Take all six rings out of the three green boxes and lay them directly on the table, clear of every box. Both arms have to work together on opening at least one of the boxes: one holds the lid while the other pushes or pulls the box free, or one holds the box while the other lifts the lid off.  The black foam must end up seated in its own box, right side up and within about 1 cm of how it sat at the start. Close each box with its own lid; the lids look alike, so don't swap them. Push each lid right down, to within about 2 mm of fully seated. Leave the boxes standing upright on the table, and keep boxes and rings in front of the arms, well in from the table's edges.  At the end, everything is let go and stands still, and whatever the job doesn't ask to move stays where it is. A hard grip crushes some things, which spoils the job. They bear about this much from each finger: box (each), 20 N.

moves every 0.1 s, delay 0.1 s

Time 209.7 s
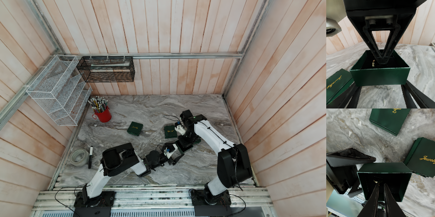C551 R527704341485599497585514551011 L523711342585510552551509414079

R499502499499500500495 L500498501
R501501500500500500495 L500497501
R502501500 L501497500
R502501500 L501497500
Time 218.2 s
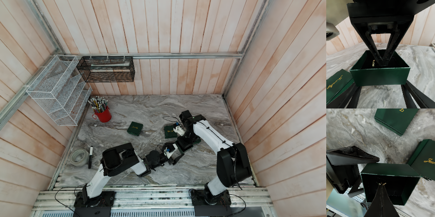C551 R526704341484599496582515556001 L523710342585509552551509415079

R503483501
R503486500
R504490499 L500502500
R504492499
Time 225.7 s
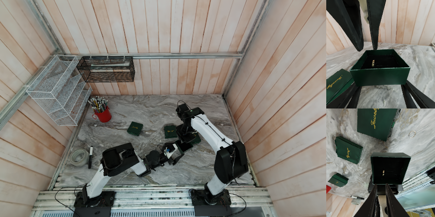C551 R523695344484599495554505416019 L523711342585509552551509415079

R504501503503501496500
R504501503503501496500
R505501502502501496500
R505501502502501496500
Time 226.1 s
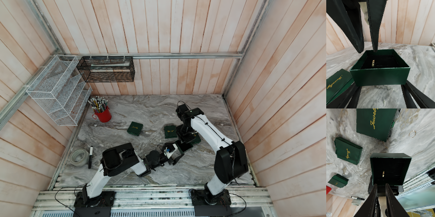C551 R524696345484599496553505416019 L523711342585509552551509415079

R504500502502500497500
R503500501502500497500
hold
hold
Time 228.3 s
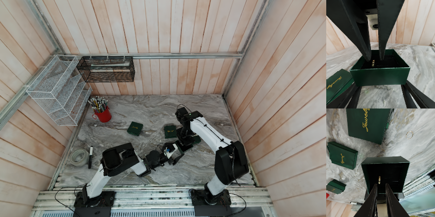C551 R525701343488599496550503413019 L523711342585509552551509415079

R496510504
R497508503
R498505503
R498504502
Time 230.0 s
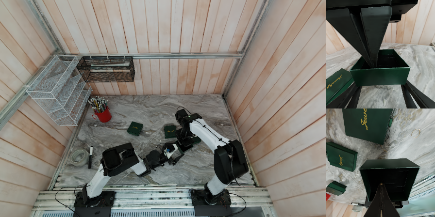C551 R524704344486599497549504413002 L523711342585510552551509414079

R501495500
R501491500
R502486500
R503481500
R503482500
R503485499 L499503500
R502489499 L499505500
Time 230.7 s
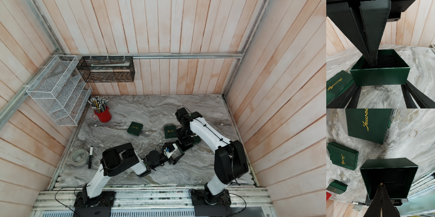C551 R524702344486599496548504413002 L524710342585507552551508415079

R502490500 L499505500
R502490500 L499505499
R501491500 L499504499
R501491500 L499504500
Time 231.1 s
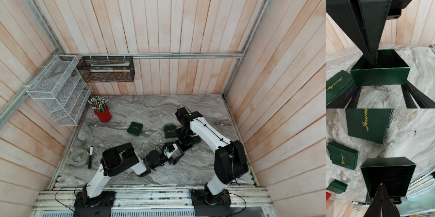C551 R524701344486599496548503413002 L524710342585508552551508415079

R501492500 L499504500
R501493501 L499503500
R501495501 L499502499
R500496501
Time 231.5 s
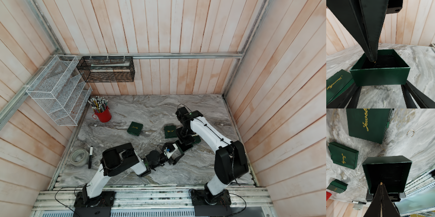C551 R524700344486599496548503413002 L524711342585509552551509414079

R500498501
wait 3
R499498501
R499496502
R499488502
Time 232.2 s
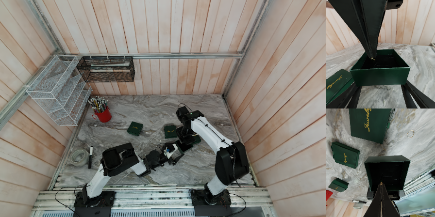C551 R524699344486599497549505413002 L523711342585509552551509414079

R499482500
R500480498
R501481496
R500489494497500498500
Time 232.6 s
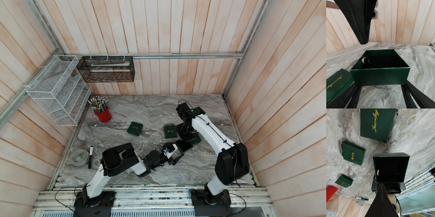C551 R524692346484599500548508413000 L523711342585509552551509414079

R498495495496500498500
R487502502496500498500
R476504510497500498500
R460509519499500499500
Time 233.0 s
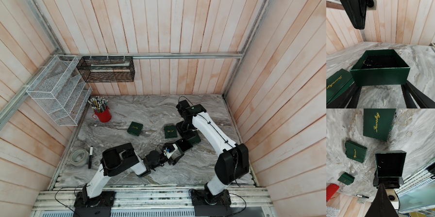C551 R522688347484599500549508413000 L523711342585509552551509414079

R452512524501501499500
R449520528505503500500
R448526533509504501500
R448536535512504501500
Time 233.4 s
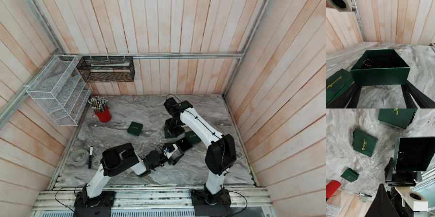C551 R508690353483599501551510414000 L523711342585509552551509414079

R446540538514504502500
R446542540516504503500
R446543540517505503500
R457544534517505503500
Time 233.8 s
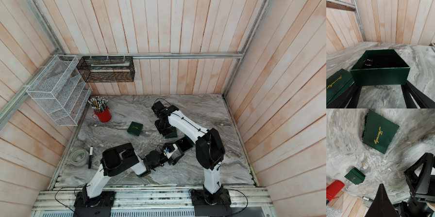C551 R492700361481598512550520416000 L523711342585509552551509414079

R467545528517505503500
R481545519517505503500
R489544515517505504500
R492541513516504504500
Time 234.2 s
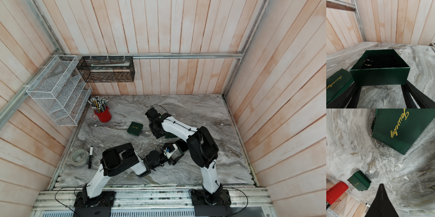C551 R484713366479595525547532418000 L523711342585509552551509414079

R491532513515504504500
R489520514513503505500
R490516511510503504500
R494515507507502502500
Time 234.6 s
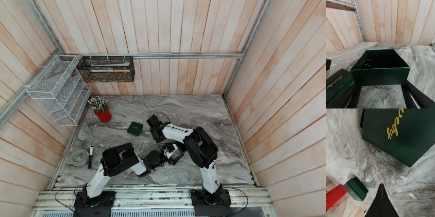C551 R484722368477591535545542421000 L523711342585509552551509414079

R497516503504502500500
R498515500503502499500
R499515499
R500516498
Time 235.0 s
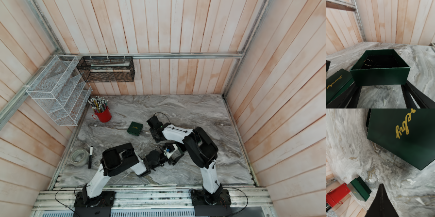C551 R482722369475589539543546422000 L523711342585509552551509414079

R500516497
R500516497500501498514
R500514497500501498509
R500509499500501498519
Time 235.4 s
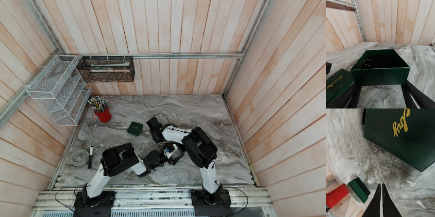C551 R482724369476589539543546422008 L523711342585509552551509414079

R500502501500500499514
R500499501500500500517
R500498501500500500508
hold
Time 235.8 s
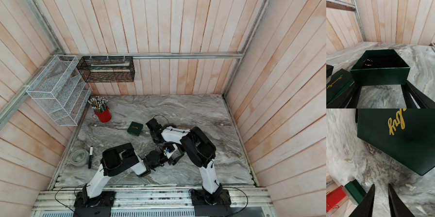C551 R482725369477589540543547422030 L523711342585509552551509414079

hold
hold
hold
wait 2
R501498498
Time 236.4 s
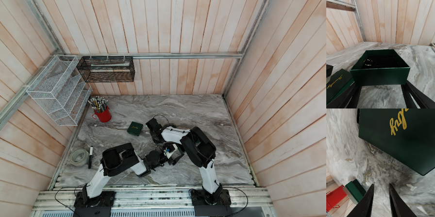C551 R482725369477589540543546422032 L523711342585509552551509414079

R501497498
R502487496
R503478493
R503458493
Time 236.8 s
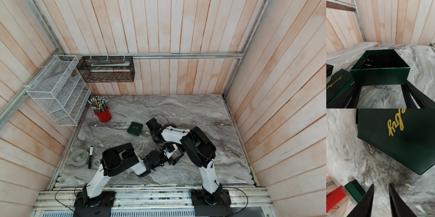C551 R483725368478589539543545422032 L523711342585509552551509414079

R501439494
R499419499503497503500
R500411499503495503500
R514425490501484498500
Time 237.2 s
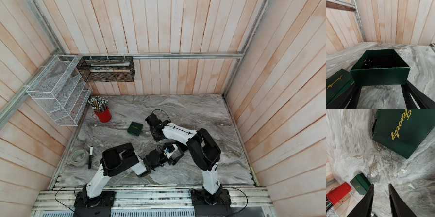C551 R484711367479590538544544422032 L523711342585509552551509414079

R528442481497473492500
R543468472496461486500
R549481471497453484500
R550489469500446483500
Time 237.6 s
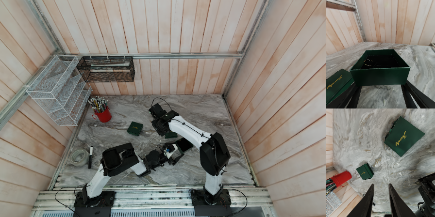C551 R491694364477592531564538434032 L523711342585509552551509414079

R548494467502442483500
R546496467506440483500
R545495469509438485500
R544494472512438487500
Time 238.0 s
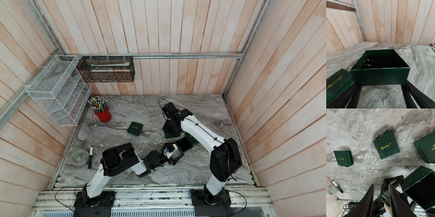C551 R508693355481596519594523475032 L523711342585509552551509414079

R543492475515438489500
R534494481515446492500
R525496485514453495500
R511503492510466499500
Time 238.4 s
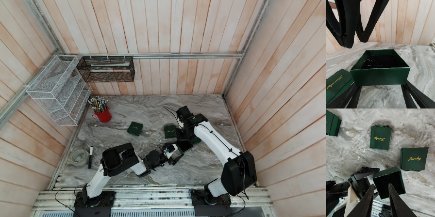C551 R523692348483597519595511528032 L523711342585509552551509414079

R503510497507477501500
R496511501506486503500
R494508503506492504500
R494501505506496505500
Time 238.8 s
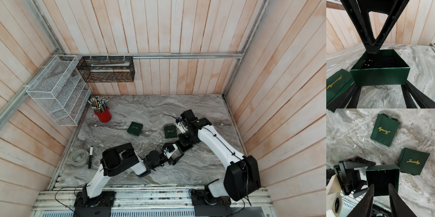C551 R527697344483597517587507549032 L523711342585509552551509414079

R494496506506497506500
R494493506506498506500
R494493505505499506500
R495494504504499505500
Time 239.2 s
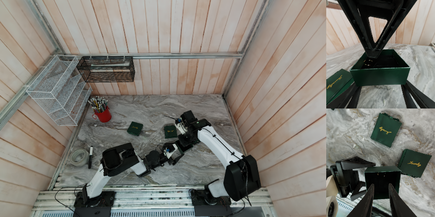C551 R526698345482597518586506550032 L523711342585509552551509414079

R495494503504499505500
R496494503504499504500
R497496502503499503500
R498498502
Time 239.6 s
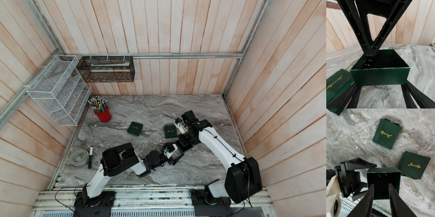C551 R525697345479596521586508551032 L523711342585509552551509414079

hold
hold
hold
hold
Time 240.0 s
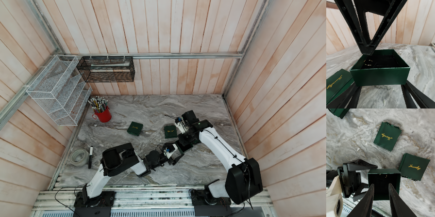C551 R525696346477595522585508552032 L523711342585509552551509414079

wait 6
R501501500
R502502500
R503505502499499500500
R503509503
R499513505
R496515505
R494514506
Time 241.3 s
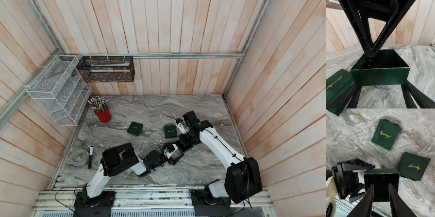C551 R526699346478595521585508552032 L523711342585509552551509414079

R494508505
R494506505
R494507505
R494509504
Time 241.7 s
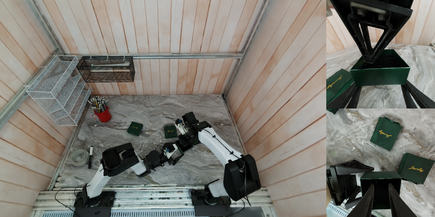C551 R526702347478595521585508552032 L523711342585509552551509414079

R494510503
R495507503
R495506503
R495504502
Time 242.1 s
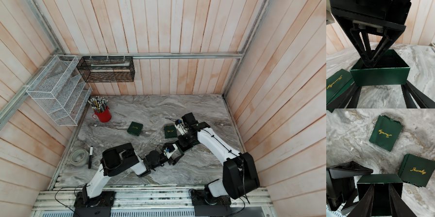C551 R526704348478595521585508552032 L523711342585509552551509414079

R495503501
R496502501
R496502501
R496502500
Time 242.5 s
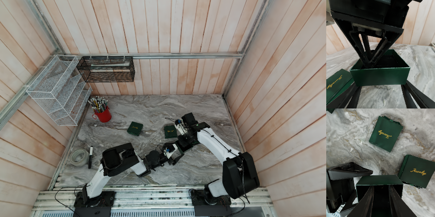C551 R525705348478595521585508552032 L523711342585509552551509414079

R496502500
R496502500
R496501500
R497501500
R498500500
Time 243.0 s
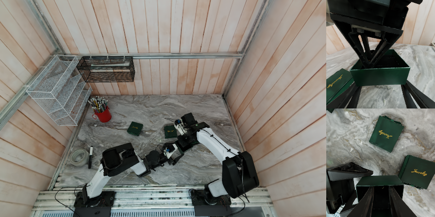C551 R525705348478595521585508552032 L523711342585509552551509415079

hold
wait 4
R499500500500499500495
R499500500500499500495
R499500500501500500495
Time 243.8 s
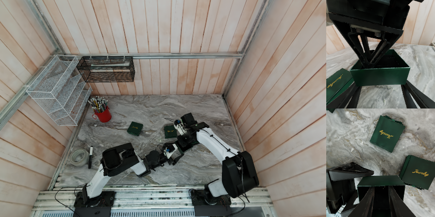C551 R524705348477595521585509552028 L523711342585510552551509415079

R500499500501500500495
R500499500501500500495
R501499501501500500495 L501498500
R501500501501501499495 L501498500
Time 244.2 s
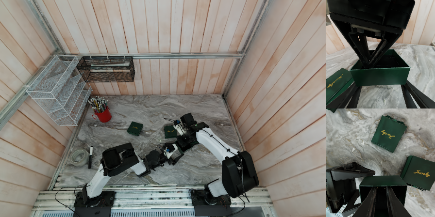C551 R524705348477595520584510553021 L523711342585510552551509415079

R501500501501501499495 L501498500
R501500501501501499495
R502500501501500499495 L501498500
R502500501501500499495 L501498500
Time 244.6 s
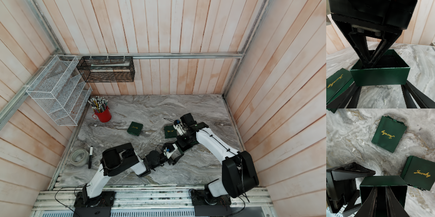C551 R524705348477595520585510553019 L523711342585510552552509415079

R502500500501500499508
R502500500
L501498500
L501498500
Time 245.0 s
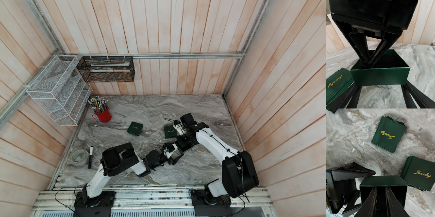C551 R523705348476595521584510553019 L523712342585510552552509415079

L501497500
L501498500
L501498500
L501498500
L501498500
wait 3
R500499500
R500498500
R501494499
R502489499
R504482497
R506475496
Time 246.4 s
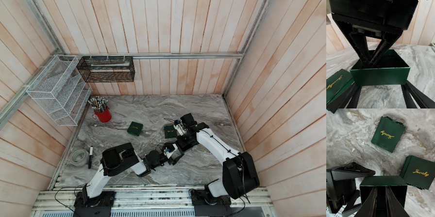C551 R524704348477595521585508553019 L523710342585509551551508414079

R508471494 L498503501
R508469492 L497508501498498503500
R508476492 L497511501498498504500
R507482493 L497511501498499504500
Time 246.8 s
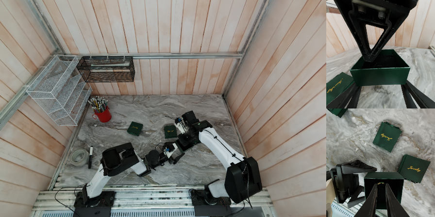C551 R525697347477595523584507553019 L524708342586505551551508414079

R505490495 L497511501498499504500
R503492497 L497510501498499504500
R502492500 L498509500498499503500
R501492501 L498506500
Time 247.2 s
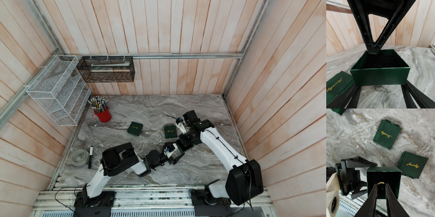C551 R527696345478595521584508553019 L524709342586507551551508414079

R500491502 L498504500
R500491502 L498503500
R500492502 L498501500
R500496501 L499501499
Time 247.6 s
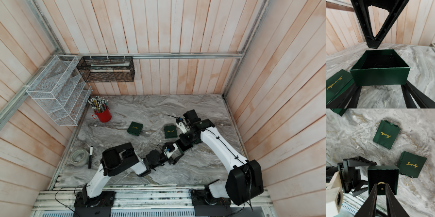C551 R527694345478595521584507553019 L523711342585509552551509415079

hold
R498500499
hold
hold
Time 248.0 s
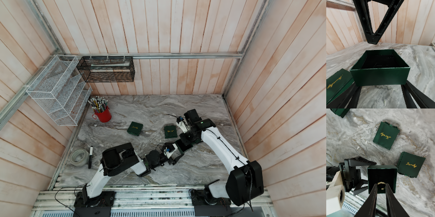C551 R527694345478595521584508553019 L523711342585509552551509415079

hold
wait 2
R498500502
R496500502499500500500
R486501507497500498500
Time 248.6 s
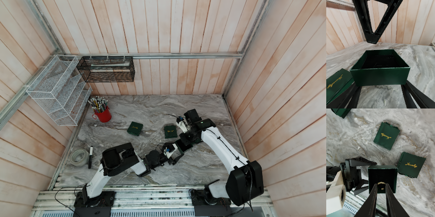C551 R527693345477595522584508553019 L523711342585509552551509415079

R478503512495500496500
R467506516493500493500
R465508518493501491500
R465508518492503490500
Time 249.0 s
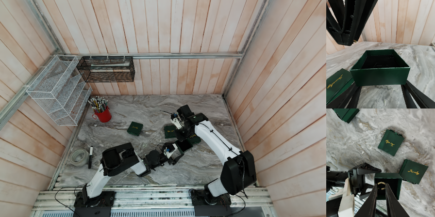C551 R518692350478596518583509556019 L523711342585509552551508415079

R467508518492504489500
R468508517492504488500
R469509516491503488500
R469514515491503487500
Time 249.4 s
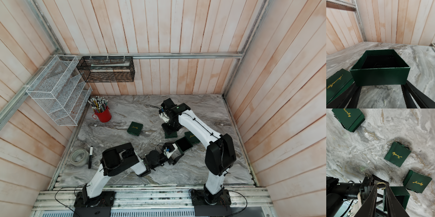C551 R503691358484598512583507556019 L523711342585509552551508415079

R469520515490503487500
R470539513489503486500
R471554511489503485500
R477568507490503485500
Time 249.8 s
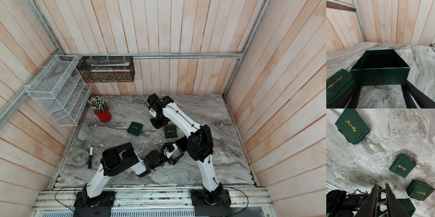C551 R489696367490599507583505555019 L523711342585509552551508415079

R481573505491502486500
R490568502494502489500
R496560502497502492500
R502547500499502495500
